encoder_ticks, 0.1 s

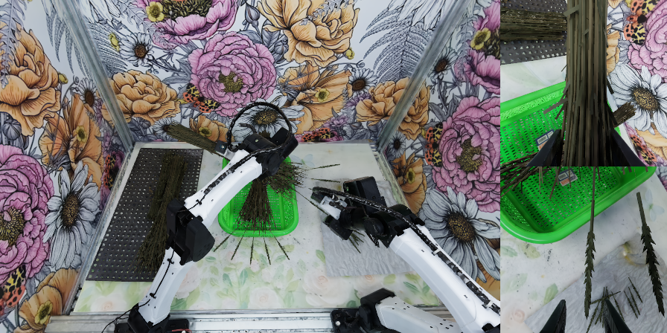R joints 18 58 52 -49 -3 -34, 251 -214 178, 52 22 -82, 72 -64 28, 36. L joints -46 132 143 -83 -49 -110, 428 44 250, 69 37 -62, 72 -42 55, 46. Camera -134 60 865, 65 -5 -76, -6 -100 2
2249,2712,2635,1492,2011,1660,36,1524,3547,3672,1108,1496,795,46

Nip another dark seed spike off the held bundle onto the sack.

2297,2790,2686,1525,2049,1735,31,1527,3548,3674,1107,1495,795,2
